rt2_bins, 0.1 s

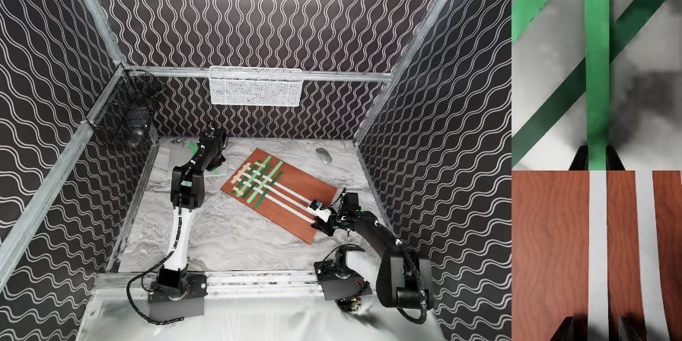R 190 -255 26, 36 43 -83, 76 -65 -1, 34. L 528 186 29, 27 19 -94, 57 -82 0, 14. Camera -142 83 885, 59 -11 -80, -12 -99 4

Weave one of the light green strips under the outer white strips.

0 128 128 128 128 128 128 230 126 128 133 131 126 128 235
